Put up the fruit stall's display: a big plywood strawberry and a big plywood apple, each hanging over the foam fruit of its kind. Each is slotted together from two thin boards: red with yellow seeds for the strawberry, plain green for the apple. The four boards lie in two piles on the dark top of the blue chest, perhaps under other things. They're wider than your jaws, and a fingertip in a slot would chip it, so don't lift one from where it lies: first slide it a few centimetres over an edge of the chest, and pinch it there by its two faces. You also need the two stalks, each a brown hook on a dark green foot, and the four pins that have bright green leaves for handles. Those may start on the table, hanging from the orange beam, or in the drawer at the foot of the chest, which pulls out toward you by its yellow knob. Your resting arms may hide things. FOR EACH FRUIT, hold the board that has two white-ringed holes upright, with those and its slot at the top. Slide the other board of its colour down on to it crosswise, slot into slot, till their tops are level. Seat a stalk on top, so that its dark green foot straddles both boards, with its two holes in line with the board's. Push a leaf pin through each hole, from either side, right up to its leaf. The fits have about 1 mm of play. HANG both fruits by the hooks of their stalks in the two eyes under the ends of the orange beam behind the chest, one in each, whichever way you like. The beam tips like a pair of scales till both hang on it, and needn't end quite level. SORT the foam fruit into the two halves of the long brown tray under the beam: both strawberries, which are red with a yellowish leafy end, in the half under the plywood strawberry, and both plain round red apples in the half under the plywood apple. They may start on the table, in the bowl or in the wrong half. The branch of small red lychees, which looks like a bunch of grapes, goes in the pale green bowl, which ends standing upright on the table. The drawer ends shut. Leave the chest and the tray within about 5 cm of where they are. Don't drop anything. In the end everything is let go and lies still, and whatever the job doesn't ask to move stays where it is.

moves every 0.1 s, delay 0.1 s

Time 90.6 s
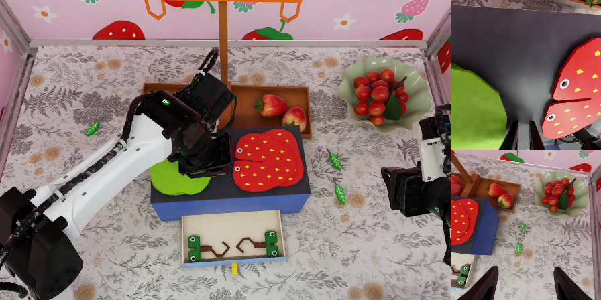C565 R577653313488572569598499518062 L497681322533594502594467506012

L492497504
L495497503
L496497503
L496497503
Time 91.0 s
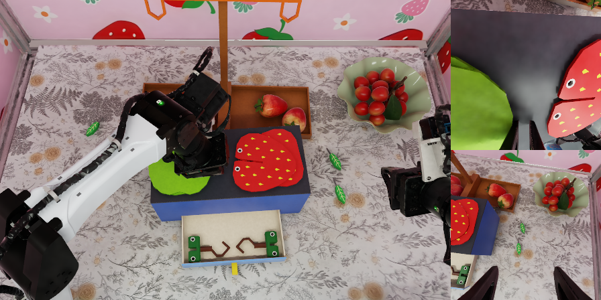C565 R577653313488572569598499518062 L496681322533594502594467505012

L496497503
L497497502
L499497501
L501498500
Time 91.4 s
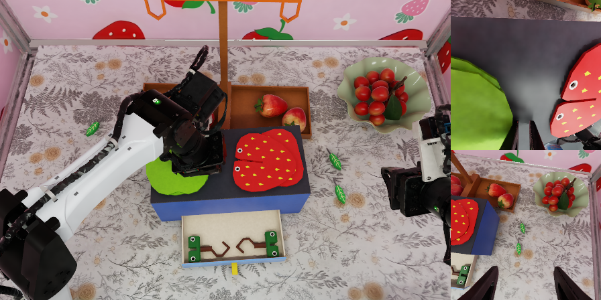C565 R577653313488572569598499518062 L495681323533594503594466505012

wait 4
L500498500
L499498500
L496498500
L494499500
L491500499
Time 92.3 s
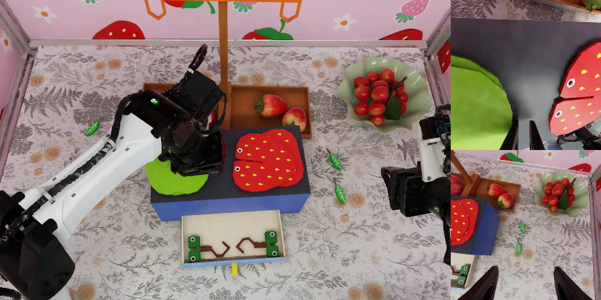C565 R577653313488572569598499518062 L495680323534594504594466505012

L490501500
L490501499
L490502500
L493502499
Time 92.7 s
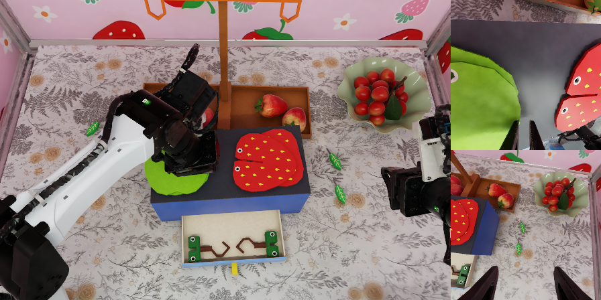C565 R577653313488572569598499518062 L492680323534594504594466505012

L496502499
L500485499499500497500
L502468499499500494500
L492457499500500488540
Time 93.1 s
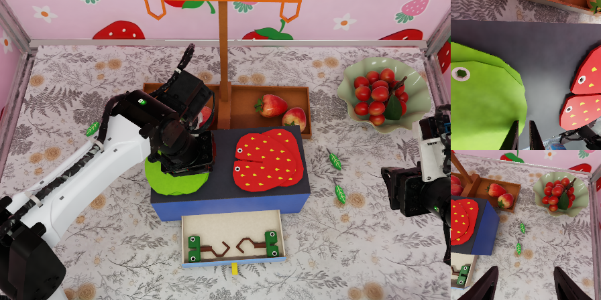C565 R577653313488572569598499518062 L491678323534594504594466505012

L482452499500501482540
L468466495499501481540
L463481493498503481540
L466495491497505482536
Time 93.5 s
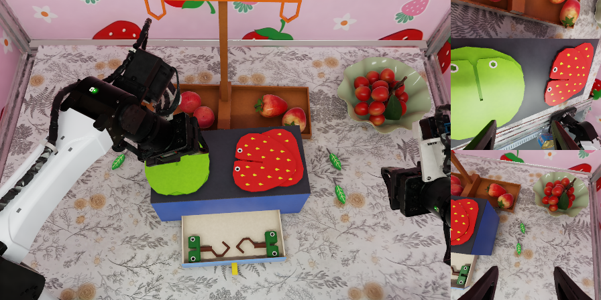C565 R577653313488572569598499518062 L480665324549587509587451507079

L470498493498506481517
L471496495500506479500
L472493496501506479500
L471490496502507478500
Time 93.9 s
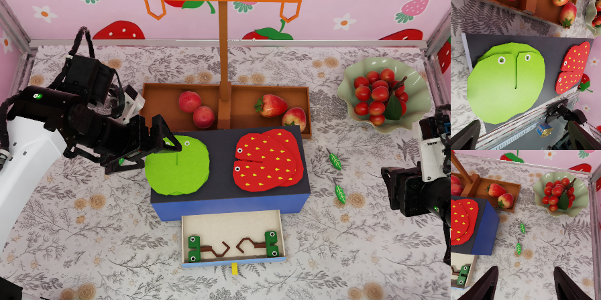C565 R577653313488572569598499518062 L466666324561579508578438509095

L471490495502507477500
L473492492501507477500
L477502491501507475500
L482511492500507472500
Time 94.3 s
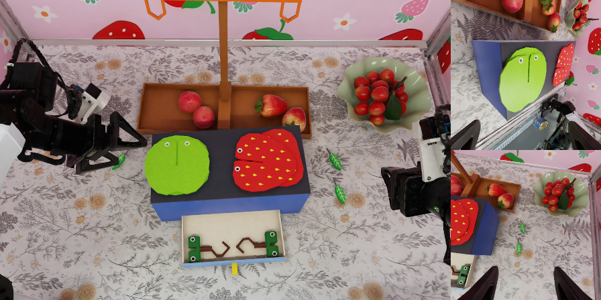C565 R577653313488572569598499518062 L453663324574567512567426504095

L491527495499507469500
L499534498499506468500
L506522499501505474500
L513512502503502477500
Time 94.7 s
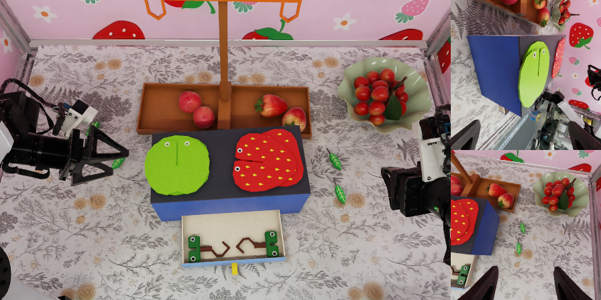C565 R577653313488572569598499518062 L448675322587549506548413503095

L519504504503501478500
L524502505501500480500
L526500506499499484500
L524497506499498487500
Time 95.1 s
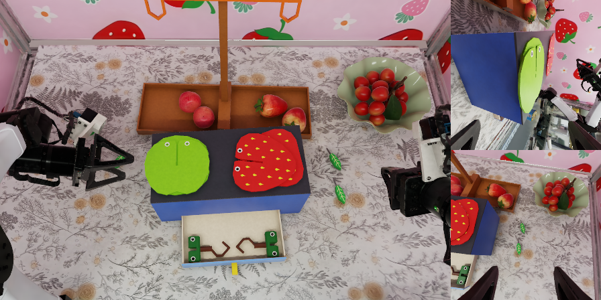C565 R577653313488572569598499518062 L453677322592538505538408498095

L516495506498497489500
L513491506498497490500
L512489506498498491500
L514490504497499491500
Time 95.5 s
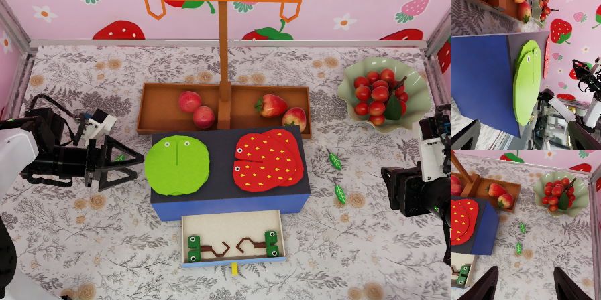C565 R577653313488572569598499518062 L457678323594534506534406497095

L514491502497499491500
L514492501497498491500
L514491501497498491500
L511491502497499491500
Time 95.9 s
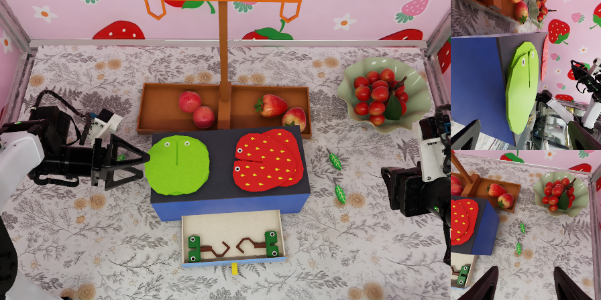C565 R577653313488572569598499518062 L461677323595532507532405498095

L507491504498499492500
L505493503497499492500
L504493501497500493500
L504493500497500493500
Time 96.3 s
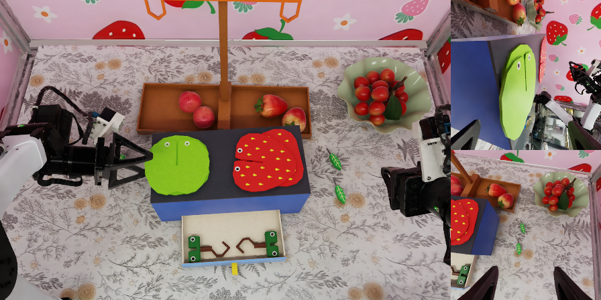C565 R577653313488572569598499518062 L461677324595531507531405497095

L504494500496500493500
L504495500497500494500
L503497500497500495500
L502499500497500497500
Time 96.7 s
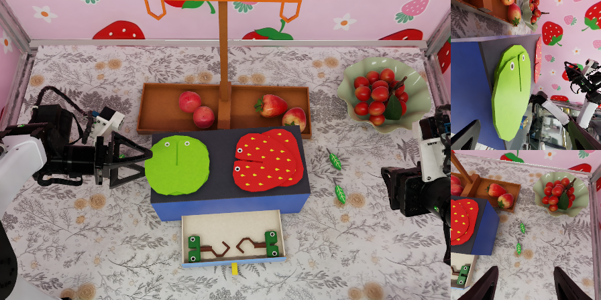C565 R577653313488572569598499518062 L462675324596527507527404497095

L501501500497500499500
L500503500
L500502500
hold
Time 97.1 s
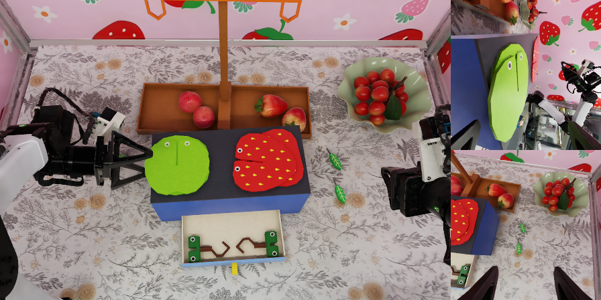C565 R577653313488572569598499518062 L463675324597525507525403500095

hold
hold
L501501501
L502501501
hold
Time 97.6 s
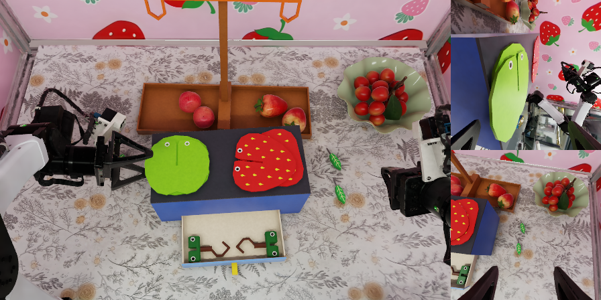C565 R577653313488572569598499518062 L463675324597525506525403501095

hold
hold
hold
L499500500502500500460
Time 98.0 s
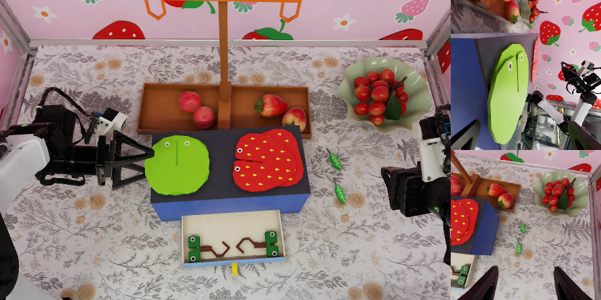C565 R577653313488572569598499518062 L463675324597525506525403501095

L499500500501500500460
L499500499501500500460
L500500499501500500460
L500501499501500500460
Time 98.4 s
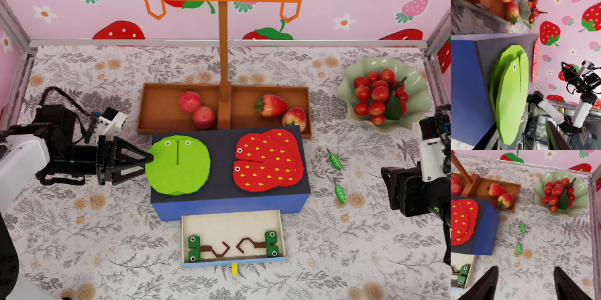C565 R577653313488572569598499518062 L463675324597525506525403501038

L499500499501500500472
L500500499501500500489
hold
hold
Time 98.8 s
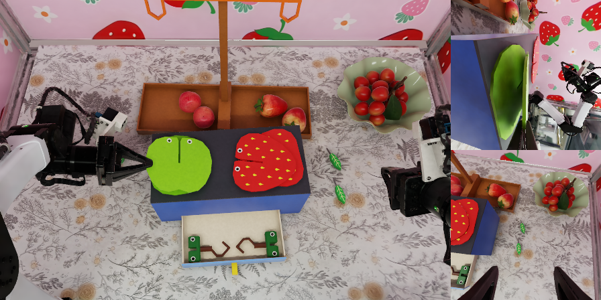C565 R577653313488572569598499518062 L463675324597525507525403500002

hold
hold
hold
hold
hold
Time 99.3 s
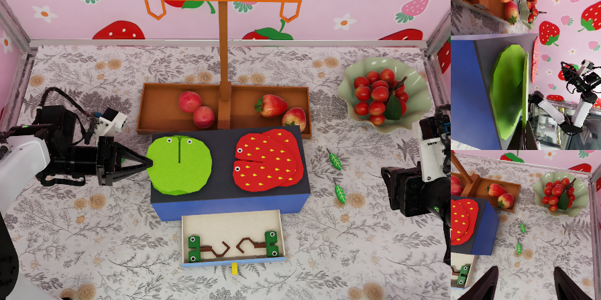C565 R577653313488572569598499518062 L463675324597524507524403500002

L494500500
L488500499
L485500498
L482502500
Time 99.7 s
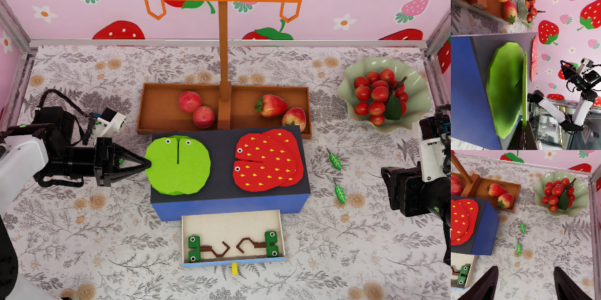C565 R577653313488572569598499518062 L461674323597524507525403498002

L488504500
L494504499497501501499
L498503499497501501499
L498503501497501501540
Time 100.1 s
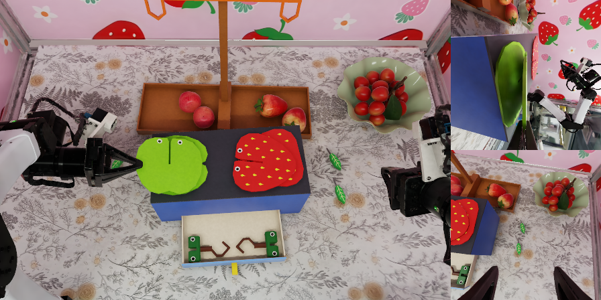C565 R577653313488572569598499518062 L459674323597524507524403497002

L498503502497501501540
L498503503497501501540
L498503503498500500532
L499502501498500500525
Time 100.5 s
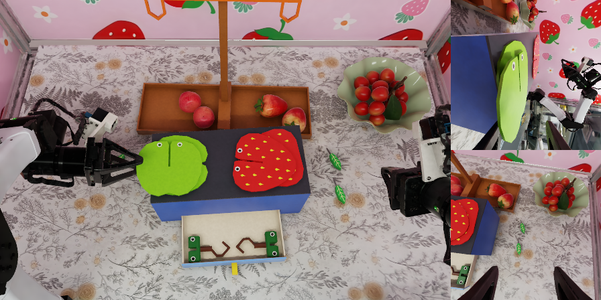C565 R577653313488572569598499518062 L458675323597525506525403498063

L499501500499500500510
hold
hold
hold
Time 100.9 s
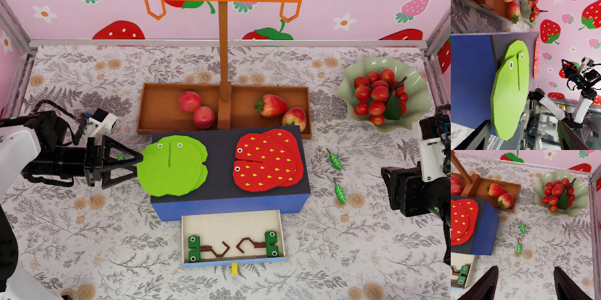C565 R577653313488572569598499518062 L458675323597525506525403499072

L504500501
L507501501
L509501502
L511501500
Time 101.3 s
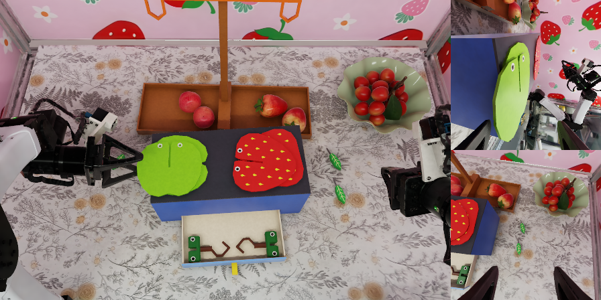C565 R577653313488572569598499518062 L458676324596526506526403500072

L513500498
L513498498
L510494499
L507493499
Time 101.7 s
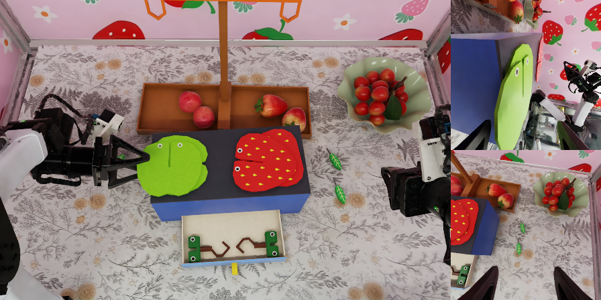C565 R577653313488572569598499518062 L461677324596526505526404502072

L504494498
L504495497
L504495496
L504495496
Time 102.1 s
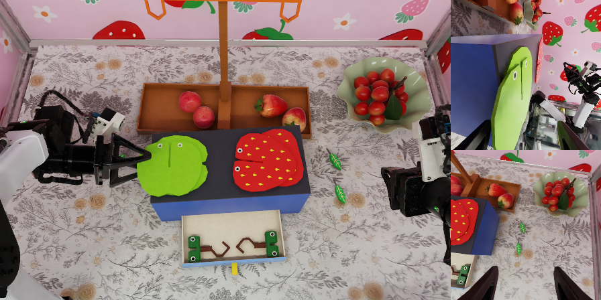C565 R577653313488572569598499518062 L462677325596526506526404502072

L503494497
L502495499
L501497500
hold
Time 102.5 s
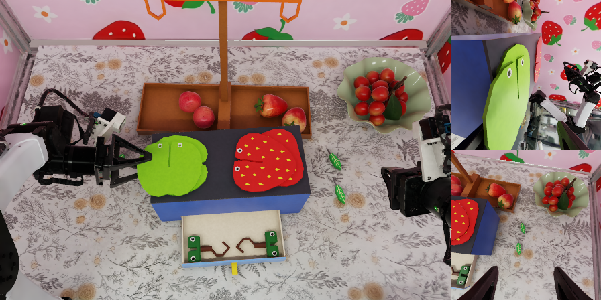C565 R577653313488572569598499518062 L462676324596527506527404500072

hold
hold
hold
L501499499500500499460
L501499499500500499460
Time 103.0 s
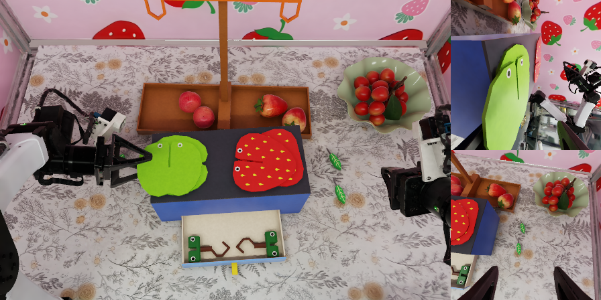C565 R577653313488572569598499518062 L462676324596526506526403500054

L500499500500500499460
L500498501500500499467
L500499501500499500476
hold
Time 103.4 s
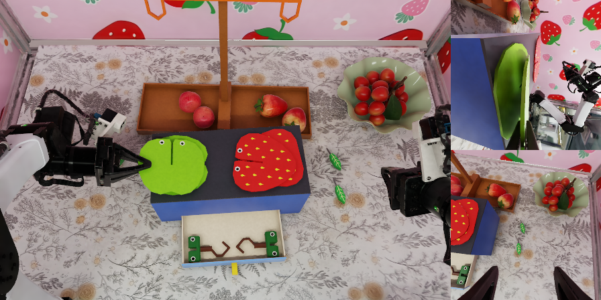C565 R577653313488572569598499518062 L463675324597524506524403500003

hold
L499502500
L499503500
L499503500
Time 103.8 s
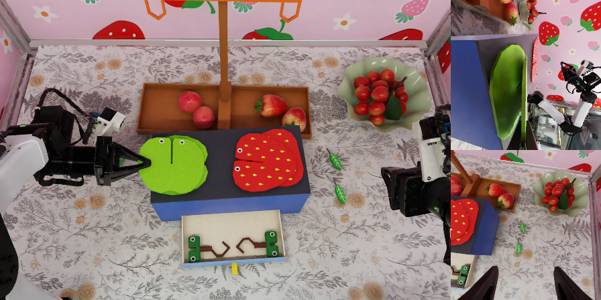C565 R577653313488572569598499518062 L463675324597524507524403500003

L499503499
L499503499
L499503499
L499503500
L499502500
L499502500
L499502500
L500502499
L500502499
L499502500
L499502500
L500502500
L500502499
L500502499
L499502500
L499502500
L500502500
hold
L500502499
hold
L499502500
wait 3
R486502505501495495460 L499490500501500501499
R472504509502491491460 L498477500
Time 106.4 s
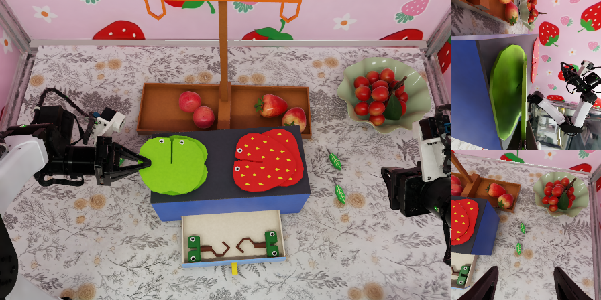C565 R577653313488572569598499518052 L463675324597524507525403500002

R470504511503490491469 L498473501502500501499
R473505514504493489489 L493469505509498502499
R474506517504494488495 L489466509515496501498
R475506516504495489500 L488466511517495499498
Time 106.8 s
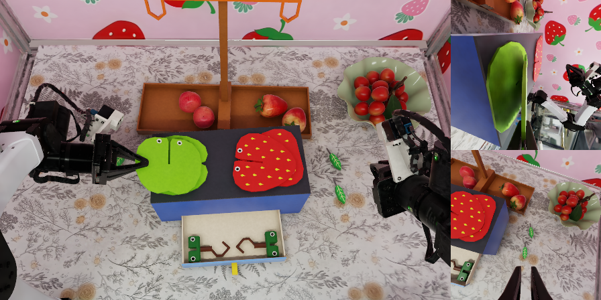C565 R563654315483572568593488536013 L461672323594533508533406499003

R474505517505494489500 L486466515521494499498
R473504519506494488500 L486468518523495499498
R475502517506494489500 L488471517521496498498
R472501518506493488500 L487471517522496499498
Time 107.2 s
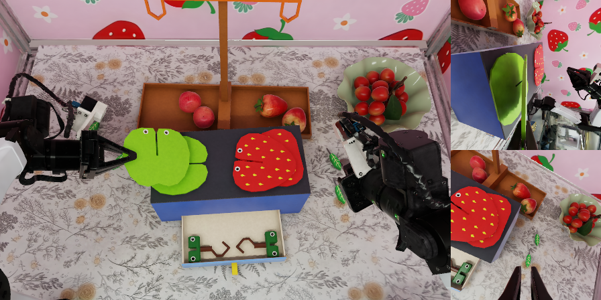C565 R552658319483573566585478547013 L455668326591537519540409488003

R471498519507492487500 L486471517524496499498
R472495518508492489500 L488471515523496499498
R470492519509491489500 L488471514525496499498
R468491520510491489500 L488472514525497500498
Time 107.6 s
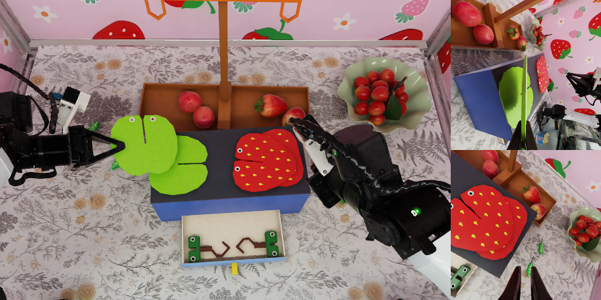C565 R543661322485574565577468555013 L451665329588539529545414478003

R470490519509491490500 L489474513523498500498
R468492519509490489500 L487473513524497501498
R466492520509490488500 L487473512526497502498
R468491518508490490500 L488474510524498501498
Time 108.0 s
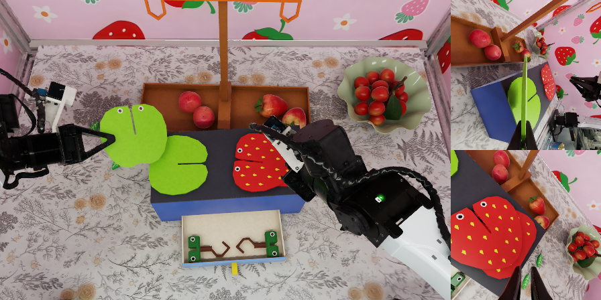C565 R531662326485573566564457563013 L445663332582538542553422467003

R466493518508490489500 L488471511526498502498
R466494518508489488500 L487472511527498503498
R468493517508490489500 L489473509525499502498
R466495517507489489500 L488472508526499503498
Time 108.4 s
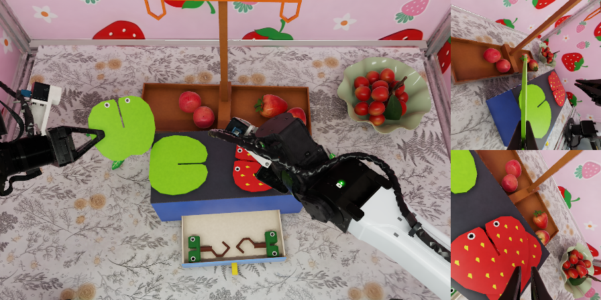C565 R521662330484573566552449569013 L441661334578537551559430460003

R465496517507489488500 L487471508527498505498
R467494516507490489500 L489472506525499504498
R465497516507489488500 L488471506527499505498
R465498516507488487500 L487470506528499506498
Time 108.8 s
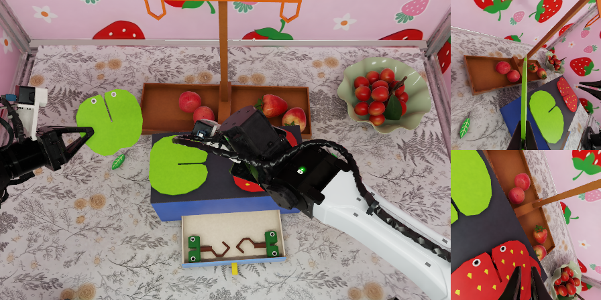C565 R509663334483573567537442573013 L436660335572533561566440455003

R469497515507489489500 L489472505526499506498
R467499514506488488500 L489471504527499507498
R465499514506488486500 L488470504529499508498
R467498514506489488500 L490471503527500508498
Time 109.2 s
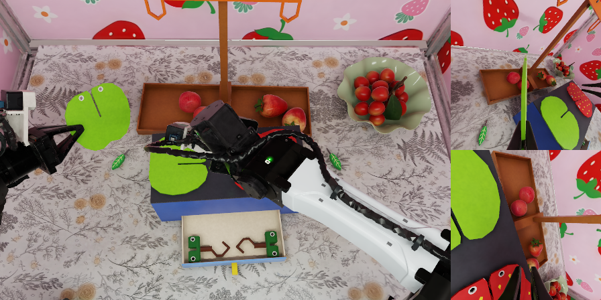C565 R496664339482571568519435574013 L430659336564527572574453451003

R467502511505488486500 L489470502527499509498
R469505511504488484500 L489468501529499510498
R472503511504489485500 L490469500527500510498
R474510510502490485500 L491469500527500510498
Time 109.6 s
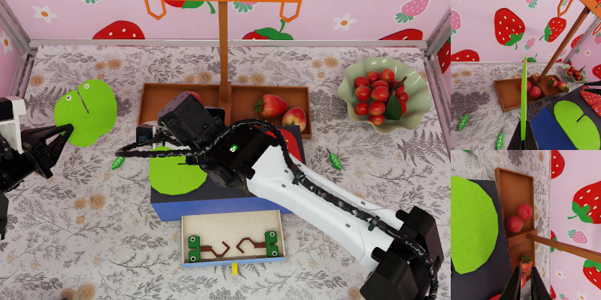C565 R483664343480570568503431572013 L425659336557520580581466451003

R479516508500492485500 L492468500526501510498
R481517508499493486500 L494470498524501510498
R485518506498494487500 L496470497523502509498
R492514502498496489500 L499470497520503508498
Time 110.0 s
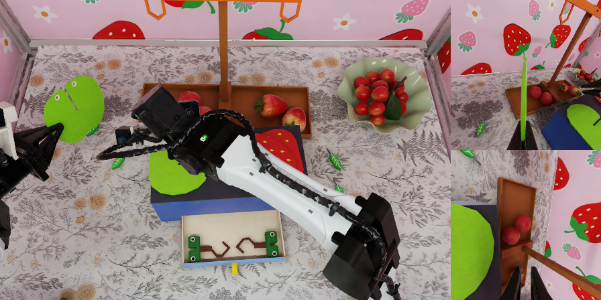C565 R476667346481572567491431572013 L421658337552514584584476452003

R497513501497498491500 L500471497519503508498
R501514499497500493500 L499472497519503508498
R501515499496501494500 L500474496518503508498
R501517499496501494500 L500475496517503508498
